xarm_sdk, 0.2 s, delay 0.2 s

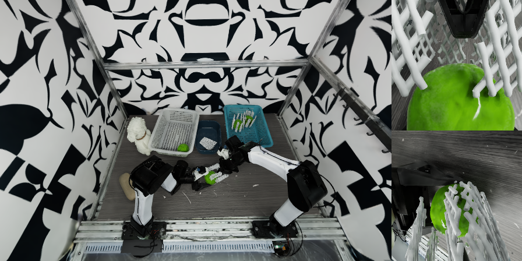R 245 -58 95, -9 54 -84, 11 -83 -55, 0. L 242 -4 25, 12 -93 -35, -99 -13 1, 65. Camera -127 63 907, 63 0 -78, -1 -100 0
right.set_servo_cartesian([244.8, -58.3, 95.5, -147.0, 1.0, 8.4])
right.set_gripper_position(0)
left.set_servo_cartesian([241.7, -4.2, 24.7, 178.8, -69.8, -81.4])
left.set_gripper_position(605)

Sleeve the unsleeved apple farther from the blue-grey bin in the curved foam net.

right.set_servo_cartesian([246.1, -57.9, 99.6, -146.8, 0.2, 8.4])
left.set_servo_cartesian([241.7, -4.2, 24.7, 179.0, -69.8, -81.6])
left.set_gripper_position(551)
